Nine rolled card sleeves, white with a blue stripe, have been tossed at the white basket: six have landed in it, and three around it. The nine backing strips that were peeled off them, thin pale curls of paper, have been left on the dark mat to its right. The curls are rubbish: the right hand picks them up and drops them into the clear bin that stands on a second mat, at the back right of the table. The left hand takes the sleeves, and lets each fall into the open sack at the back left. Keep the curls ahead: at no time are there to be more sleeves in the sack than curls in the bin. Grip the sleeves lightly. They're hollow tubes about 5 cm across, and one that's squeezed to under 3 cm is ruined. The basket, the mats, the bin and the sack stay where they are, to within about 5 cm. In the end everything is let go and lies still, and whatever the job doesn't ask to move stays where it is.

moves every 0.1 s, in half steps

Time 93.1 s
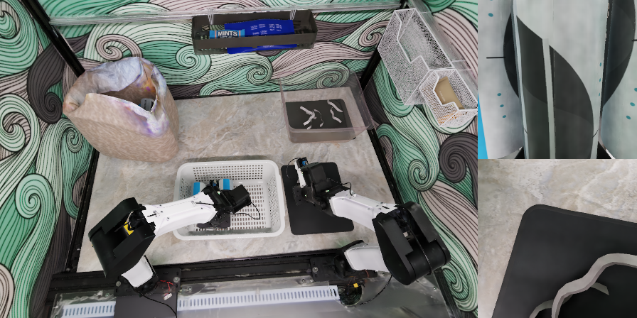C561 R550727342485586549596501527004 L471722312479596517598520505041

R513510479488502493497 L473420480493498510500
R516508473485502491497 L477378485
R520484463483502491497 L487334491506500494500
R523460457481502491498 L490314493513500489500
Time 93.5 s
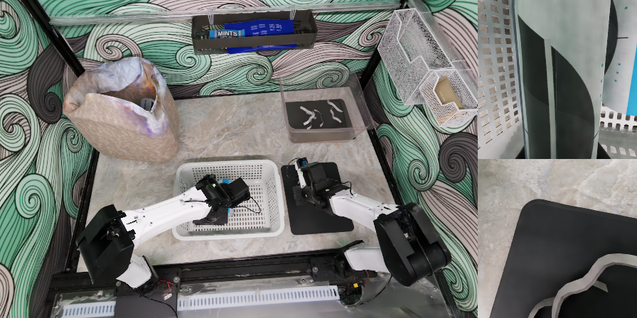C561 R552727340487588545596500527004 L471705311480596518598520505041

R518406465492502496498 L500336500515500485500
R509358489508502502498 L510368505517500483500
R497344512524502507498 L504426500509498490500
R493360522527500510498 L500462496504498496500
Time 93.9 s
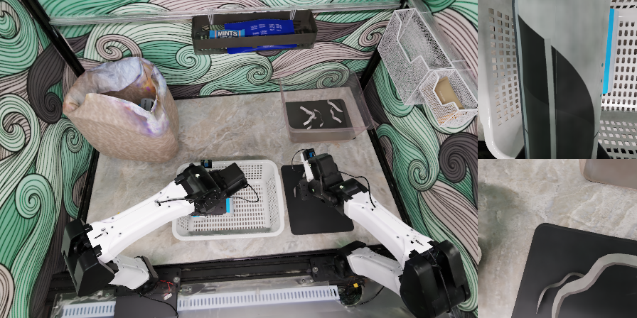C561 R552709340485585550596501527004 L472688313488596524599511507041

R497422510516500505498 L496478494
R500462504506500502498 L500480496
R502480502 L504480500504500494500
R500478506 L506480500506500494500
